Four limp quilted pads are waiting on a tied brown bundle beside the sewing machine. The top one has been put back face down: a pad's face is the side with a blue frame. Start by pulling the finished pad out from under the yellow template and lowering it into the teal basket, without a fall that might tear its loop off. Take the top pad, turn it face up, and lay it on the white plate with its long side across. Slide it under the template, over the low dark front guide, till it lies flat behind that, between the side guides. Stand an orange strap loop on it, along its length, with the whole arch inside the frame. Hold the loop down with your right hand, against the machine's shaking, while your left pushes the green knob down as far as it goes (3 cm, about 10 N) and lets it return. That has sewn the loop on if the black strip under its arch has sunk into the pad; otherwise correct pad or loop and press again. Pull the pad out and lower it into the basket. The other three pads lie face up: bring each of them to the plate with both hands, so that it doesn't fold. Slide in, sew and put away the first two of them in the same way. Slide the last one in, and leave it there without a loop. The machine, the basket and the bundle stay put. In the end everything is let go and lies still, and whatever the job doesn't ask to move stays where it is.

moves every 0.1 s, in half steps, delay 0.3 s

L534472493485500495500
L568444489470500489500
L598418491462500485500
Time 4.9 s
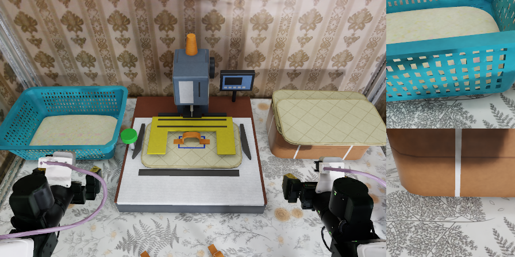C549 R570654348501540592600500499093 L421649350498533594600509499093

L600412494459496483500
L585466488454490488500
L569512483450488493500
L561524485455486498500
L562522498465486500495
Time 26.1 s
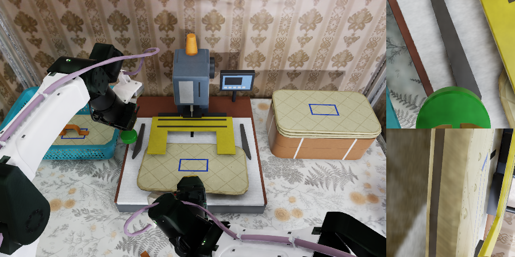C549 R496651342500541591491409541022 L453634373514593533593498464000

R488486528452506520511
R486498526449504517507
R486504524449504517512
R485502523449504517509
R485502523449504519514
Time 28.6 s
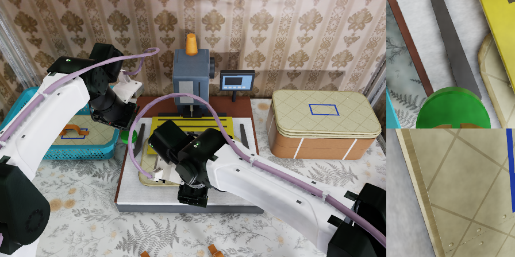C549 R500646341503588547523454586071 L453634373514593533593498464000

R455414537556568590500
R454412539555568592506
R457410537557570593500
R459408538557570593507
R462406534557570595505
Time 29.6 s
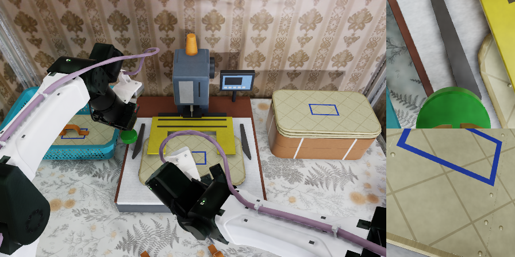C549 R498647340502563577593470522090 L453634373514593533593498464000

R476482507529520543500
R473476510525512536500
R472468516522510532500
R471460520520508531500
R471460520518506529500
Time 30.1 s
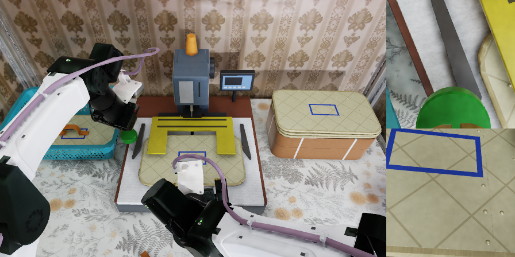C549 R498648338506554584599487501091 L453634373514593533593498464000

R471460520519504527500
R471462518517504524500
R474466517516504522500
R478470514512502519500
R481476510509502514500
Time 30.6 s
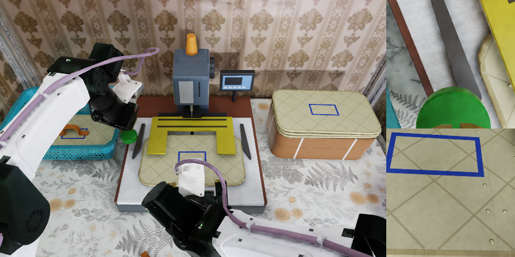C549 R497648339505551586600491499091 L453634373514593533593498464000

R488482510506500510500
R490486506505500505500
R493490505
R495494503
R496496501
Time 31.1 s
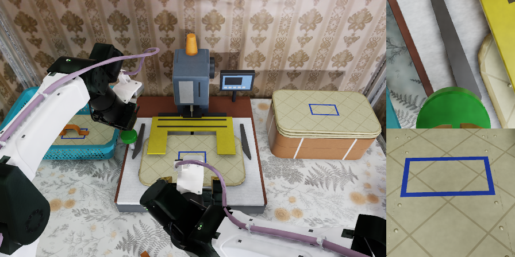C549 R495645340503547588600499497091 L453634373514593533593498464000

R498498502
R498498500
hold
hold
hold
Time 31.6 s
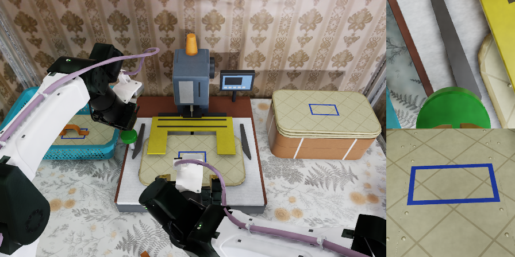C549 R494644341503546589600501497091 L453634373514593533593498464000

hold
R502504498
R504528493
R504552484
R504568482
R510578482
R511572488
R510562494
R507542495
R509526496
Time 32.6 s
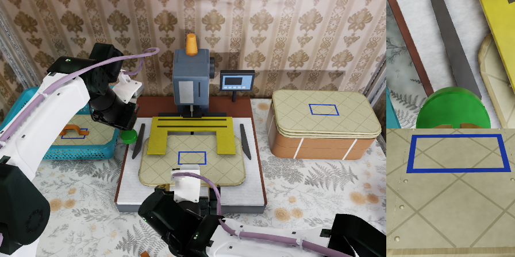C549 R494652339503547588600498498091 L453634373514593533593498464000

R510518494
R512516494
R512518509
R513518523
R512516538
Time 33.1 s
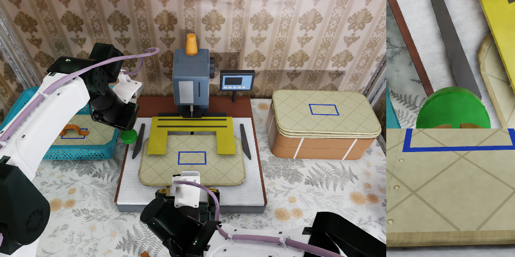C549 R493656339502545589600500498091 L453634373514593533593498464000

R510514545
R510514556
R506514555492496500500
R502514554492494500500
R501512551492494500500
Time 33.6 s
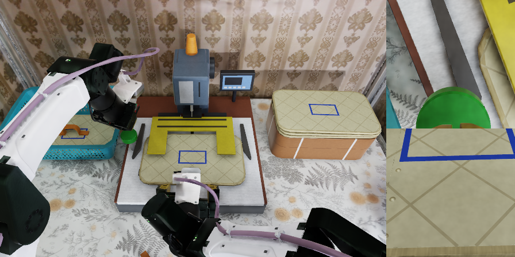C549 R494657343503543590600501496091 L453634373514593533593498464000

R499512551492494500500
R499510549492492500500
R499510549492492498500
R500510547492492498500
R500512535494494499500
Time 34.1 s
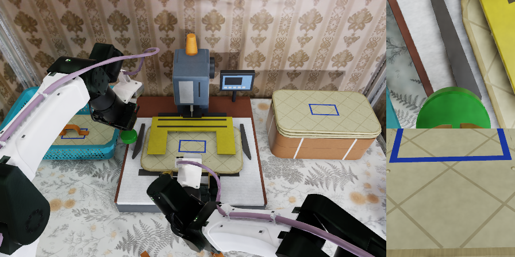C549 R494657352505544590600501494091 L453634373514593533593498464000

R503514525492494498500
R507516522494496501500
R508516520494496501500
R510516521494498501500
R510516521494496501500
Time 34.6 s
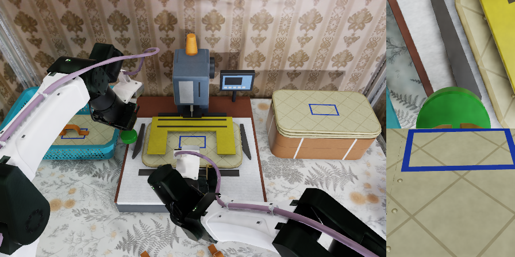C549 R493656356503544590600501496091 L453634373514593533593498464000

R510516519494498501500
R510514519
R510514519
R510514519
R510514519
R510514519
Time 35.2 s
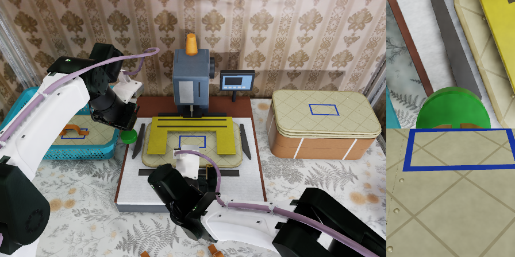C549 R493656356503544590600501497091 L453634373514593533593498464000

R510514519
R511496507
R510476494
R510446482
R510416472
R515400462496486499500
R510388455498472502500
R514412448497452497500
R524454440492436490500
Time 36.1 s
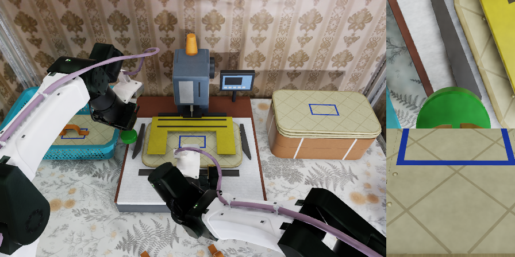C549 R494654355503547588600498498091 L453634373514593533593498464000

R524484440491426486500
R513484441494420488500
R499470440497414493500
R491458439500410498500
R490456436500410500500
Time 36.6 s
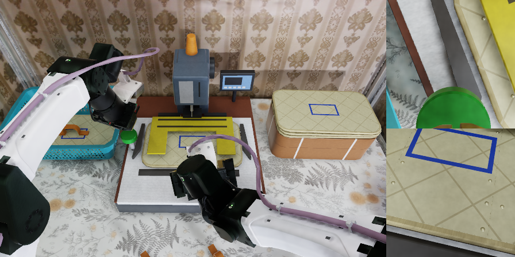C549 R501646348483554582597493525091 L453634373514593533593498464000

R493462431498408498500
R498474420497406495500
R502486408494406492500
R508498399490406490500
R512502394490406490500
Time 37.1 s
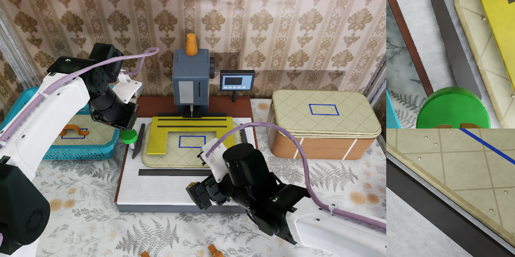C549 R506643343452559565576491565091 L453634373514593533593498464000

R514502390490404492500
R514492392493404494500
R518498391493404496500
R522514384487406495500
R530528378483408492500
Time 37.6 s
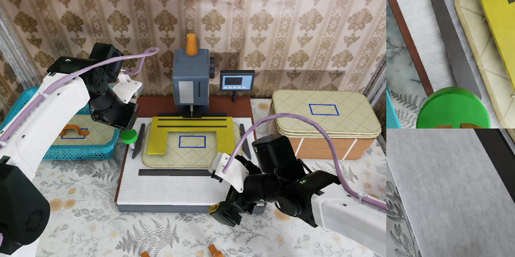C549 R511647333434568532536490593091 L453634373514593533593498464000

R535528373481408492500
R537522373481410494500
R541518374479412495500
R528504394480436500500
R517490416481458502500
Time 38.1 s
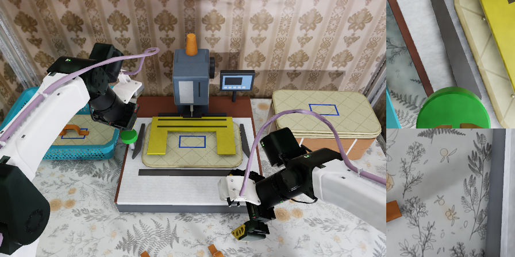C549 R517652321434575496485492598091 L453634373514593533593498464000

R508478438485478505500
R502476453487488505500
R501478457485494503500
R499480459483496502500
R498480463485498503500
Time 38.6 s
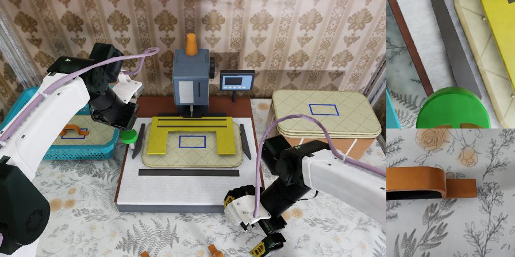C549 R522656312442577474455495589091 L453634373514593533593498464000

R498482471487498503500
R499484479491500502500
R499488485
R499490494
R498492498
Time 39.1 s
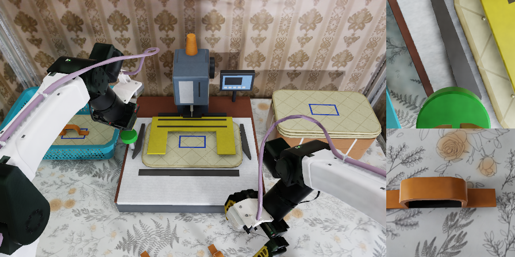C549 R522655309442575469453500588091 L453634373514593533593498464000

R500496500
hold
hold
hold
R481518483
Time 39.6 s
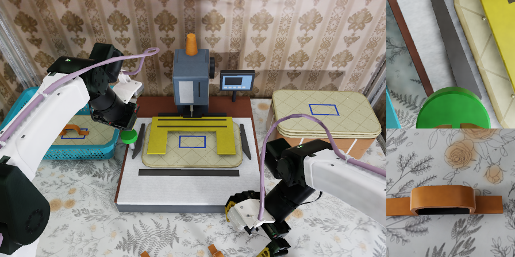C549 R522653307441574468453501588091 L453634373514593533593498464000

R462532469
R463532471
R460540479
R463542492505506503500
R467540493505504503500
R470538497505504503500
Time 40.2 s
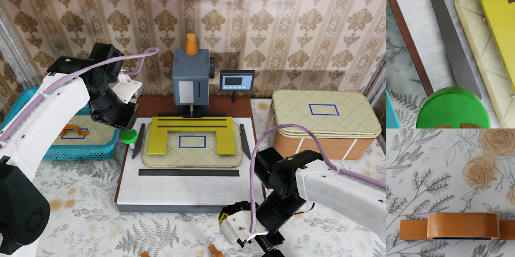C549 R518656302443574465451503587091 L453634373514593533593498464000

R472536506507504504500
R477538503505504503500
R481534502
R485534503
R487536505
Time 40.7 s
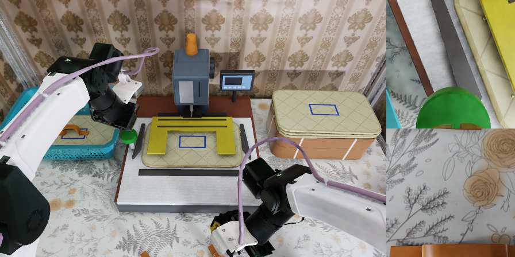C549 R514661299442574466452503588091 L453634373514593533593498464000

R489540502
R490542500
R490546500
R490542500
R492538500
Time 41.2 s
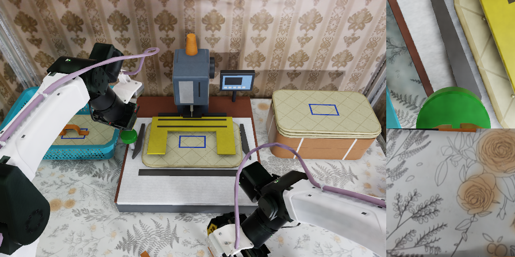C549 R512663299441574468452500588091 L453634373514593533593498464000

R494532499
R496530499498502500493
R497530497498502500493
R497530497498502500486
R496524499498500500486
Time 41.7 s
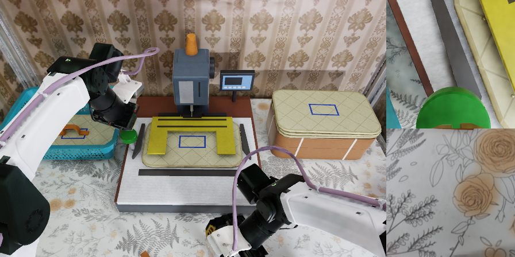C549 R511665299441574469453499588090 L453634373514593533593498464000

R498514502500500500486
R497504503502500500486
R498500502502500500486
R500500500500500500486
R502500498498500500486
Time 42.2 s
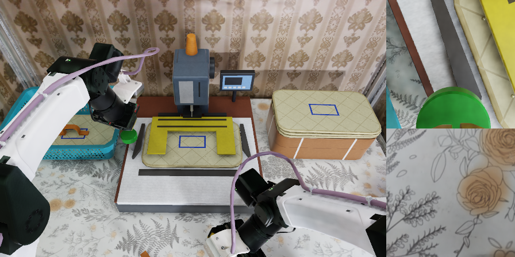C549 R511669299441574468453501588067 L453634373514593533593498464000

R502500498498500500486
R502500498498500500486
R502500498498500500493
R502500498498500500493
R502500498498500500493
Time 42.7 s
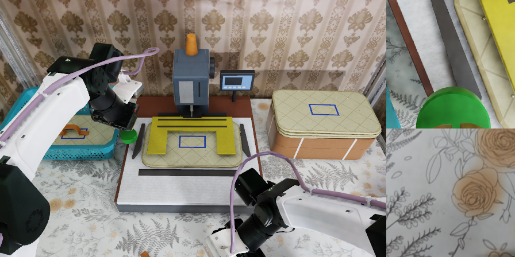C549 R510669299441574469453500588051 L453634373514593533593498464000

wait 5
R502466502
R501432504500504498490
R498410518500518498490
R491396533506532501490
R488400546506550501490
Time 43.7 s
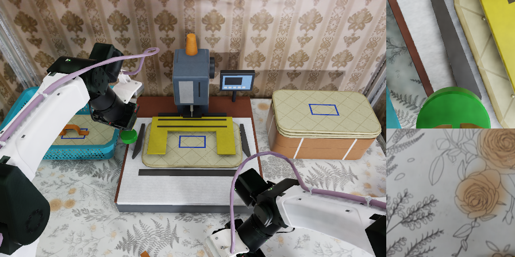C549 R511668298441574467453502588051 L453634373514593533593498464000

R487410557504566501490
R485420568504576499490
R484424580509582498490
R483430584511584498490
R485432585513586499490
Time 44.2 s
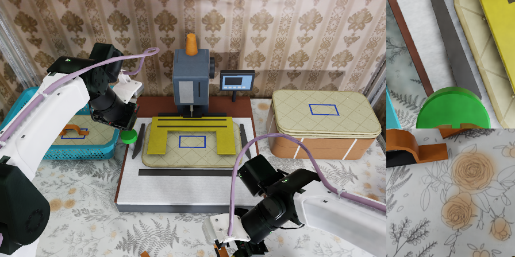C549 R509654301436573478473505596051 L453634373514593533593498464000

R480434588515586499490
R479432596516588500490
R477434610518590502490
R474428625523592505490
R470426643527592506490
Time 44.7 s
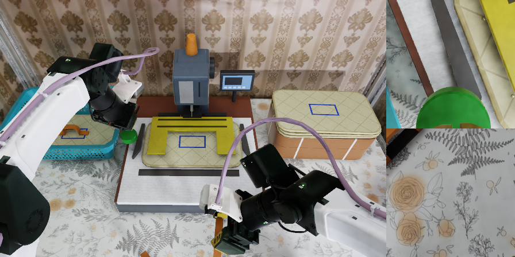C549 R507646310436577505519509598051 L453634373514593533593498464000

R466436650527592506490
R468448653525592506490
R472448652525594506490
R473444650527594506490
R475440648529594507490
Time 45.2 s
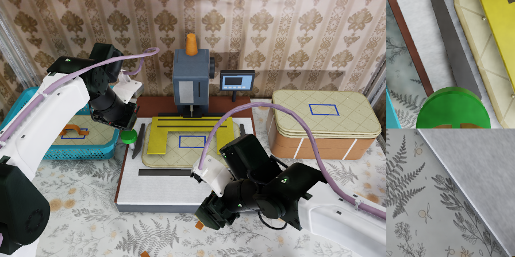C549 R503642325451581532561506579051 L453634373514593533593498464000

R481444641528594504490
R489450631524594501490
R495456624520594500490
R498458618519594498490
R511464580517570498490
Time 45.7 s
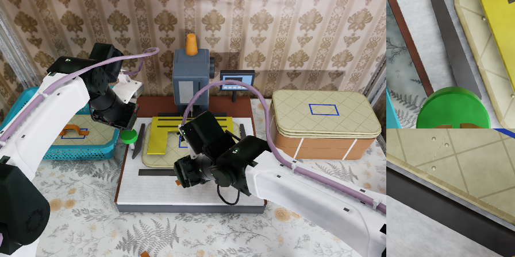C549 R496641348473579555591502541051 L453634373514593533593498464000

R521468542515548495490
R531474509514530493490
R518464512517520496490
R508460518521514499490
R504458519521512499490
